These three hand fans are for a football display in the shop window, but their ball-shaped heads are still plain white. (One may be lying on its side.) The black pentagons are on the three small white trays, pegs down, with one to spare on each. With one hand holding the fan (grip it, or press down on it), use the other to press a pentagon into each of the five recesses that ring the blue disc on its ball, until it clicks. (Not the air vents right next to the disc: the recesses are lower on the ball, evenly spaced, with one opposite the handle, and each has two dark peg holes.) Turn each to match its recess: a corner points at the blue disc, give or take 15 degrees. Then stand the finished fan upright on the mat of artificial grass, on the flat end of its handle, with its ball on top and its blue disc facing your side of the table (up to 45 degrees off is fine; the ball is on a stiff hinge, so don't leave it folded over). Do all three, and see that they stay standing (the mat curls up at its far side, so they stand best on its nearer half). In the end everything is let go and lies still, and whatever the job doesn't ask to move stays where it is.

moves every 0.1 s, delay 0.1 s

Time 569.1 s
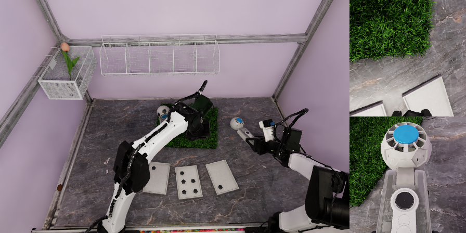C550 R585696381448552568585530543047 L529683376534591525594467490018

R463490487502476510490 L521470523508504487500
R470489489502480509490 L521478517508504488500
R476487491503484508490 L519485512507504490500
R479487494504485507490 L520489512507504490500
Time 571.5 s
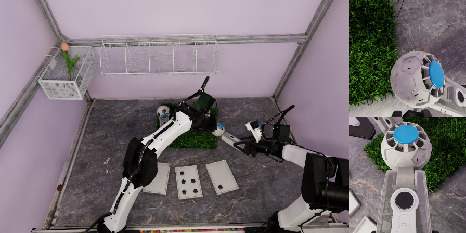C550 R568696376419541542558542570047 L542685388551580532586453480018

L499493499
L500497500
L500501500
L500505500
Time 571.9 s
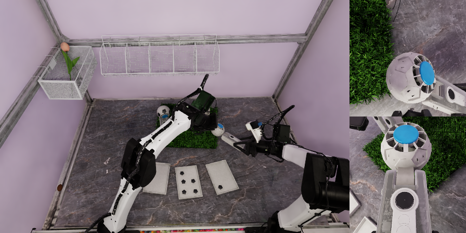C550 R568696376419541542558542570047 L542682388552579533585452479018

L500505500
L500505500
L500505500
L499505500
L499505500
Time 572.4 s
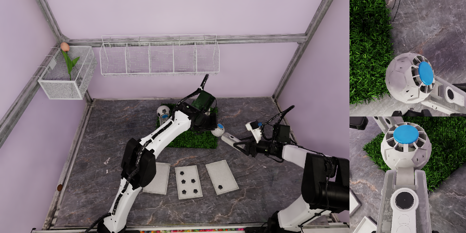C550 R568696376419541542558542570047 L542682388552579533585452479018

L499505500
L499505500
L499504500
L499504500
L500504500
L500504500
L502506501
L504508501
L505510502
L507512503
L508514505
L507511506
L506506505
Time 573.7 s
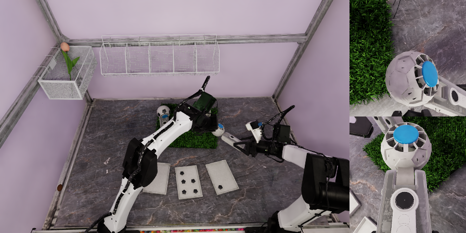C550 R568696376419541542558541570047 L543685388551580532586453480018

L504502505
L504500505
L504500504
L504500504
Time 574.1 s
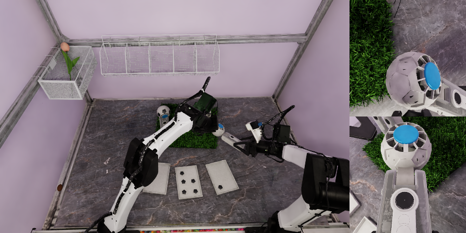C550 R568696376419541542558541570047 L543685388551580532586453480018

L503501504
L502502503
L501503501
hold
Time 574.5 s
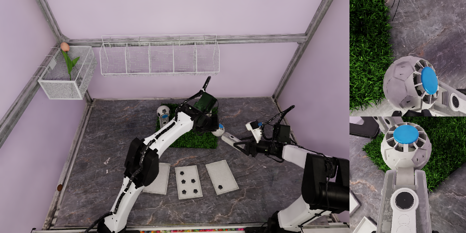C550 R568696376419541542558541570047 L544686389552579532586452480018

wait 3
L500501501
L501502501
L501503502
L502504502
L502505502
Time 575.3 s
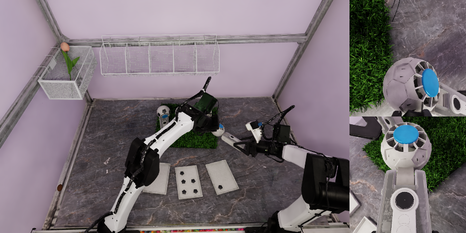C550 R568696376419541542558541570047 L544686390552579533586452480018

L503505502
L504506502
L505508502
L505509502
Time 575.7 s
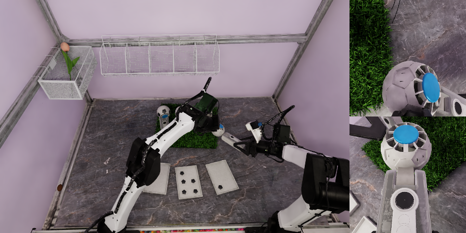C550 R569696376420542543559541570047 L545687391552579533586452480018

R499498500 L506510502
R498498499 L505509501
R498497499 L504508500
R497497499 L502507499
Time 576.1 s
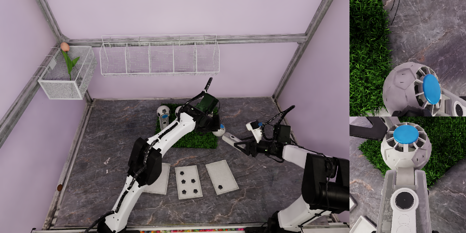C550 R569697377421543544560541569047 L546688392552579533586452480018

R497497499 L502506499
R497497499 L502506499
R497497499 L499504499
R497497499 L496501499
R498498499 L494499499
R498498499 L492498498
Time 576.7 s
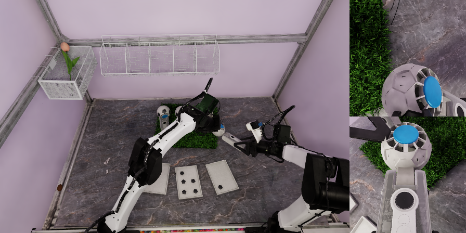C550 R569696376420542543560541569047 L546689391552579533586452480018

R498498499 L492498498
R498499499 L492498498
R498498500 L492498498
R498498500 L492497498
R498498500 L492497498
R498498500 L492497498
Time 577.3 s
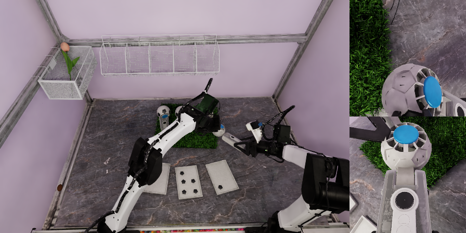C550 R569697376421543543560542569047 L546689391552579533585452480018

R498498500 L493497497
R499498500 L494498497
L496498498
L497499499
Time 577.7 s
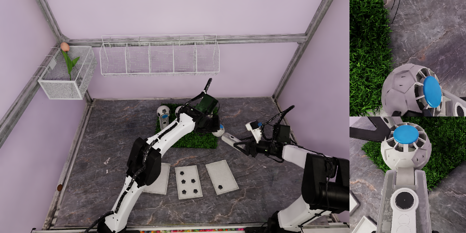C550 R568696376420542542558542570047 L546689391552579533585452479018

L497500499
L497500499
L498500499
L498501500
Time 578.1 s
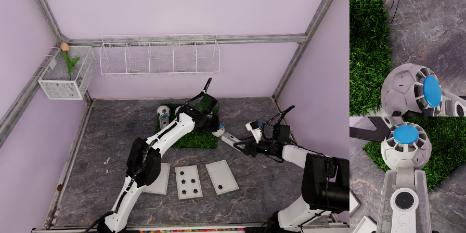C550 R568696376419541542558542570047 L545688391552579533585452479018

L498501500
hold
L498500499499500501527
L498499499499500501527
L497493497500500500517
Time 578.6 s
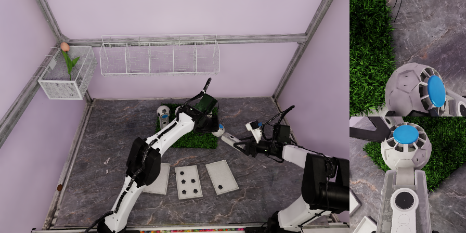C550 R568696376419541542558542570047 L544689391551580532586453480036

L498485495
L494478492
R502502502 L490472489
R503504502498502497490 L485466484500502501500
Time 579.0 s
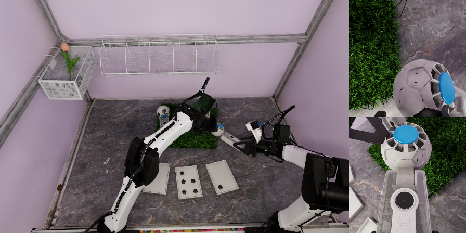C550 R568695376418539541556542572047 L542688389550581531587454481044

R505506502498503496490 L479462480498503503500
R504506502498503496490 L482466484498502503500
R504506502497503497490 L482471478497503504500
R504505501497502497490 L480478470496505506500
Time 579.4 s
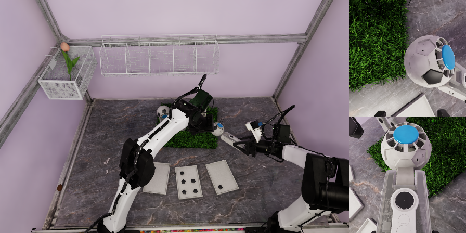C550 R568695376418539542556541572047 L535682384545585526589458482044

R502504500498502498490 L482483469496505506500
R495504497495503497490 L482491466496505507500
R487505494492504496490 L481501464495505508500
R483504492490504496490 L482507466494504508500
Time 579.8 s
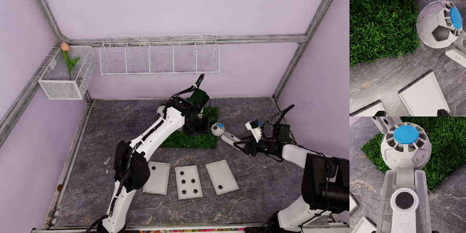C550 R567696377421544543560540569047 L526679374538591518592465482044

R480505489487507496490 L484510466495505508500
R480508486485510496490 L486511467495505507500
R481510486484511495490 L487511468496504507500
R482509485485513495490 L488512470496504507488
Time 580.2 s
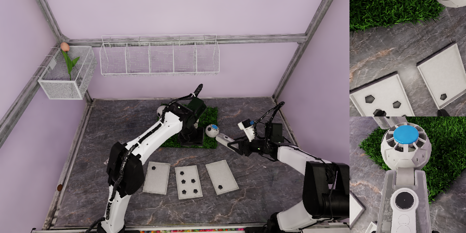C550 R560695374424551541564543564047 L520685364530595508594472481044

R484508487485516495490 L488515470496505508488
R487508486486516495490 L489515472497504507493
R489507487488518496490 L489519472496504508500
R490506487489520496490 L489521473496504508500
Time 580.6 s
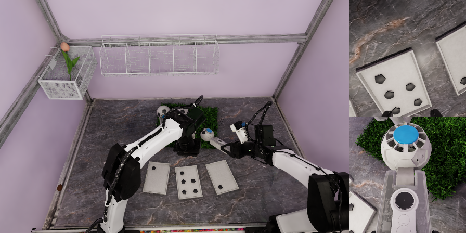C550 R553695370432560542572546552047 L514691354520598500596480480033

R492506487490520497490 L491520476496504507500
R493502488492521498490 L491524477496504507500
R496500490494523499490 L493525479496504507500
R497500490495522499490 L494525481497504507500
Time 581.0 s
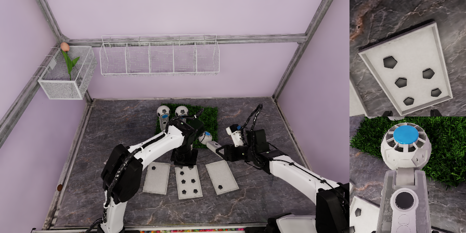C550 R547694363441566547581547536047 L508702344508599489597489477033

R500500493496521501490 L499524487498504505500
R504501497497519501490 L502523493499503504500
R506502499498516501490 L504523497499503503500
R505501499499513501490 L504524498499502503500
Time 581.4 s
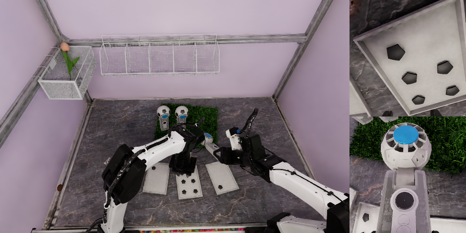C550 R545693360447567552584548523047 L507706340504599486597493475033

R504501499500511501490 L503524498498502504500
R503501499501509501490 L503522497499502504500
R503501500501508501490 L504519498499502503500
R502501500501508501490 L504518497499502503500
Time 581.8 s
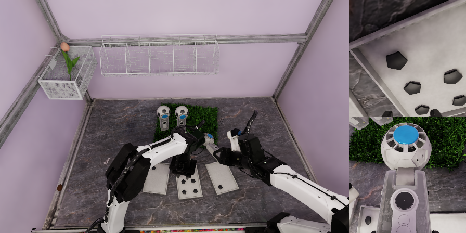C550 R545692359450567555585550517047 L506711340501599485597495475033

R502500501502507501490 L503518497499502503500
R502499500502507500490 L503519497499502503500
R503500502502506500490 L503516497499502503500
R503500503502505500490 L503513498
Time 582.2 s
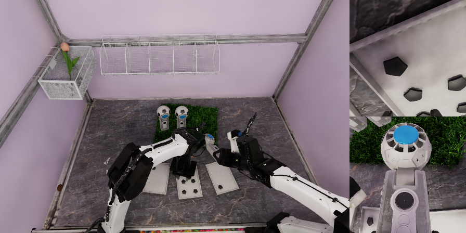C550 R544692358452567556586550513047 L506713339500599484596496474033

R504501503502504500490 L503511498
R504501503502504500490 L503510498
R503501503502503500490 L503510498
R503501503502503500490 L503510498
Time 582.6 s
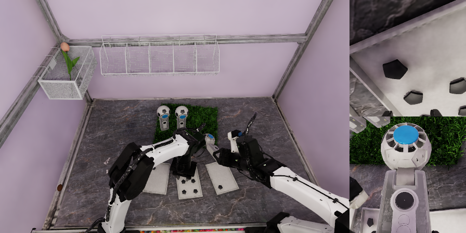C550 R545692358453568557586550511047 L506714339499599484596496473033

R502500503502503500490 L503508498
R501498503503502501490 L502505499
R499496504503501501490
R499496503
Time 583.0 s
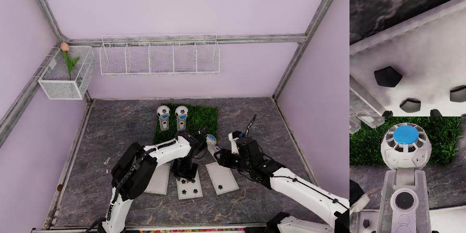C550 R546693358455568558586549510047 L507716339498599483596497472033

R498496503
R499498502
hold
hold
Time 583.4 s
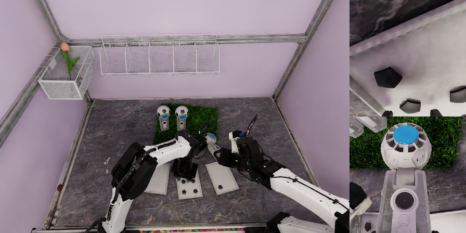C550 R545692359454566559586550510047 L507716339498599483596498472033

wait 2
L499504499499499501500
L498508498498500502500
L497512498497500503500
L497513497497500503500
L497512497497500503500
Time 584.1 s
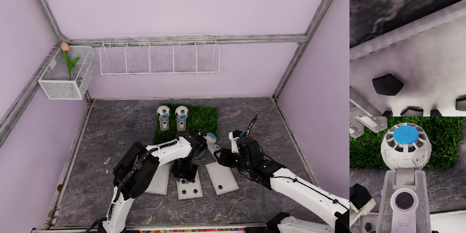C550 R545692359454566560586550510047 L506719338496598482596499472033

L497513497497500503500
L497513497497500503500
L497513497497500503500
L497512497497500502492
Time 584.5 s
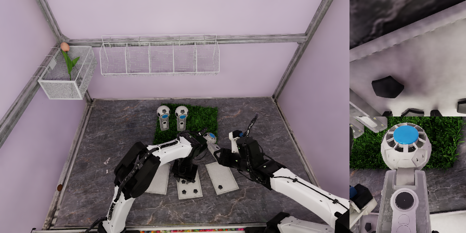C550 R545692359454566560586550510047 L506719338495598481596499472033

L497510498498500502492
L498509498498500501491
L498509498498500501495
L498508498498500501494
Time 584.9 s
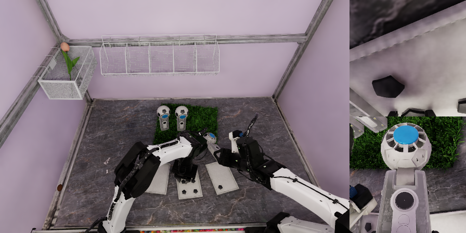C550 R545692359454566560586550510047 L506719338495598481596500472022

L498508498
L498508498498500501492
L498508498498500501494
L498508498498500501495
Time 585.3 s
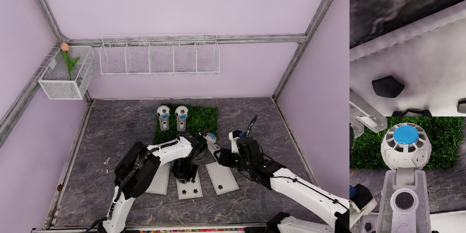C550 R545692359454566559586550511047 L506719338495598481596500472018

L498508498499500501495
L498508498499499501495
L499503499499499501505
L500497500
L500488500
L500478500500498500500
L504461504505493497500
L508445508510489494500
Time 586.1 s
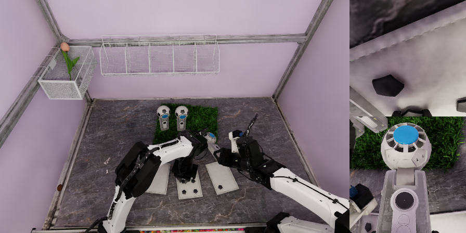C550 R545692359454566560586550511047 L506718338494598480596501473018

L516432516514486490500
L522423521517484488500
L526425526518483488500
L525431526517482489500
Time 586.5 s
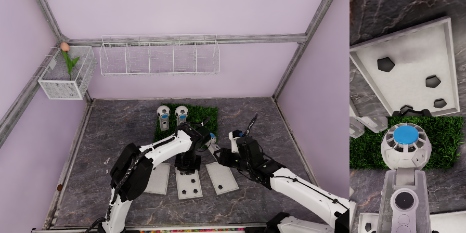C550 R545692359454566560586550511047 L512704344503600491599495484018

L525437527516481490500
L526441530516481491500
L525452531515482492500
L523465529513484494500
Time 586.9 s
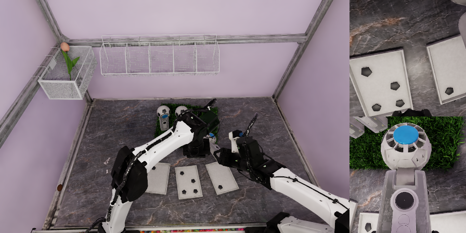C550 R545692359454566560586550511047 L525684356517598513598483501018

L517476524510486496500
L519483527510486495500
L520486529511486494500
L520489529512487493500
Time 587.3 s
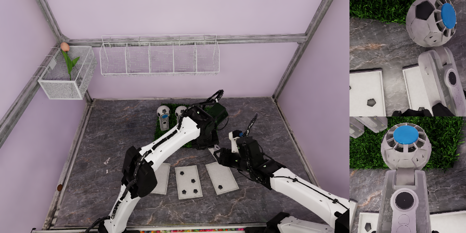C550 R545692359454566559586550511047 L531682363518596522597479510018

L515496524510490494500
L511498520509492494500
L509499517508494495500
L506501514507495496500
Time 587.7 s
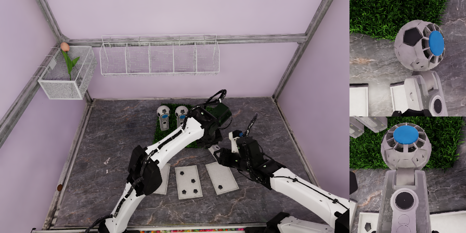C550 R545692359454566559586550511047 L535685369518594529596476518018

L506499513507496496500
L505498512506497496500
L505495512506497496500
L505494512506497496500
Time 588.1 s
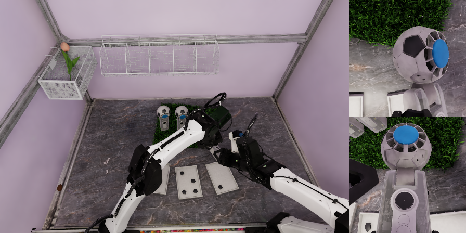C550 R545692359454566559586550511047 L536689371518593531595475520018

L504496511506497496500
L502497510505497497500
L502495509505498497500
L502489508505498497500
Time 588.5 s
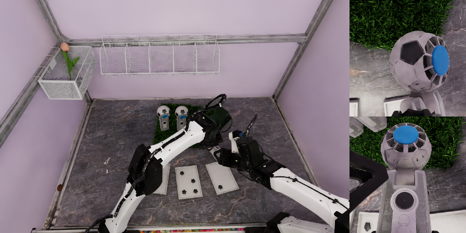C550 R545692359455567559586549510047 L537691372518593533594474521018

L501488508505498497500
L501488507504499497500
L500488506504499497500
L500488506504499497500
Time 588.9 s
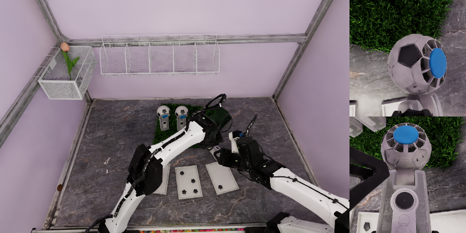C550 R546693359455567559586549510047 L537691372519592534594473521018

L500489504503499498500
R499498500 L500488504503499498500
R499498500 L500488502502499498500
R499498501 L500488502
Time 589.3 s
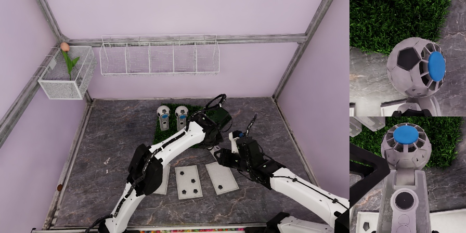C550 R546693358455567559587549510047 L537692373519592535594473521018

R499498501 L501488501
R499498501 L501489501
L501489501
L500491500
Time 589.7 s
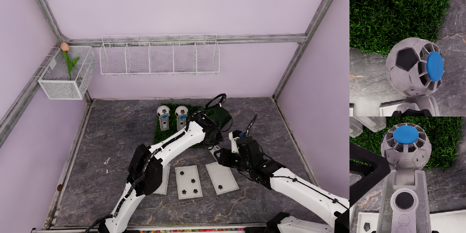C550 R546692359455567559586549510047 L537690374519591536594472521018

L500494500
hold
L499502499
L498504498
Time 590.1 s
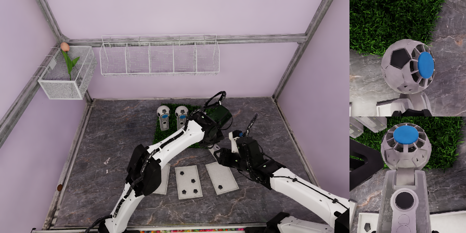C550 R545692359455566559586550510047 L538688374521590537593470520018

L498504499
L499504499
L499504499
L499504499
L499504499
L499503499
L499503499
L500506500
L501507501
L502508504
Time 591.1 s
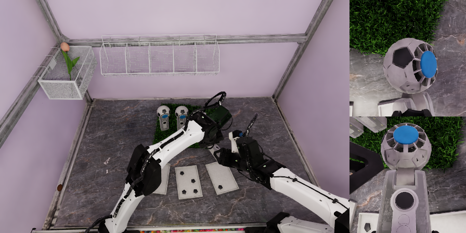C550 R545692359455566559586550510047 L537689373520591537593471521018

L503509506
L503511507
L503511507
L504511506
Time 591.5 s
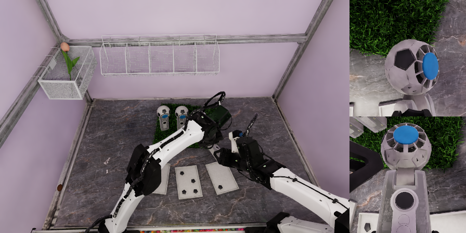C550 R545692359455566559586550510047 L537689374520591537593471521018

L504511504
L505511503
L504511503
L505511503
L504511503
L503511502
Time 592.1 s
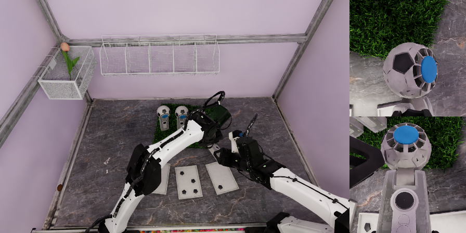C550 R545692359455566559586550510047 L537690375520591537593470521018

L502506501
hold
hold
hold
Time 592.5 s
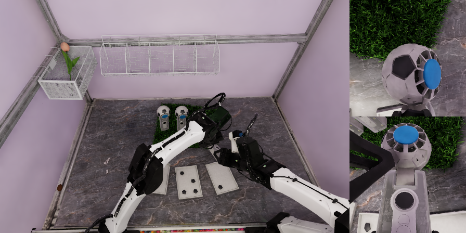C550 R545692359455566559586550510047 L538692375520591537593471521018

L501501501
L501503502
L501504503
L501505503
L501506503
L502506503
